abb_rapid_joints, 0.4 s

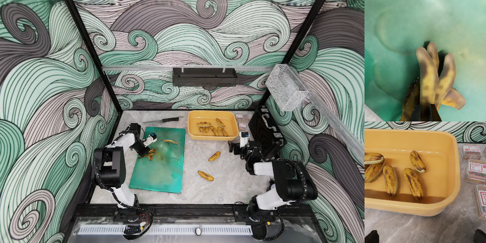R joints -1 89 21 43 -9 -2, 384 -287 88, 91 14 -39, 13 -99 -3, 93. L joints 4 99 62 -44 11 47, 329 287 48, 16 -19 -97, -71 -71 2, 8. Camera -134 62 892, 65 0 -76, 0 -100 0
T_ROB_R: MoveAbsJ [-1.1,89.0,21.4,43.3,-8.8,-1.8], vmax, fine, tool0;
T_ROB_R: g_MoveTo 93.4;
T_ROB_L: MoveAbsJ [3.5,98.9,61.7,-44.3,11.4,46.7], vmax, fine, tool0;
T_ROB_L: g_MoveTo 8.3;

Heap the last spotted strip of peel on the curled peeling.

T_ROB_L: MoveAbsJ [3.6,99.1,62.0,-44.3,10.6,47.0], vmax, fine, tool0;
T_ROB_L: g_MoveTo 2.4;
